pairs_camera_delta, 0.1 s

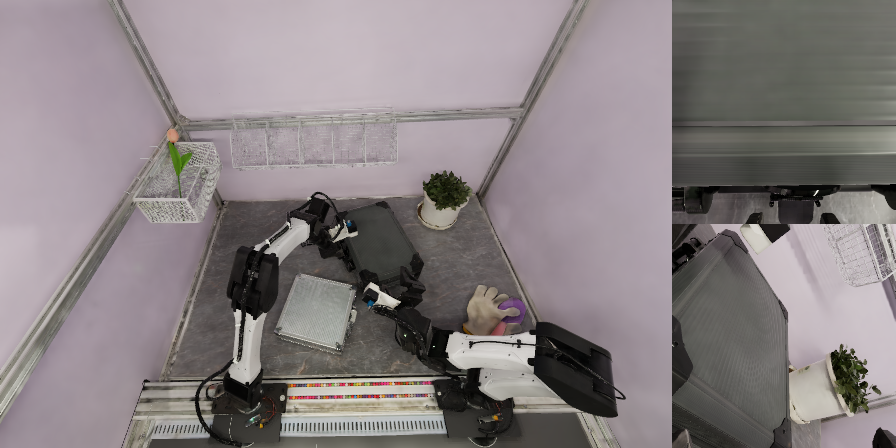R 169 162 794, -9 -69 72, 44 -68 -59, 92. L 11 95 975, 53 43 73, 28 72 -64, 29. Camera 890, -3 -63 -78

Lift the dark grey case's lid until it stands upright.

R: position x=+0 y=+0 z=+0 | L: position x=-13 y=-34 z=-3 rotation rx=+5.6 ry=+9.2 rz=-8.5 grip=+30
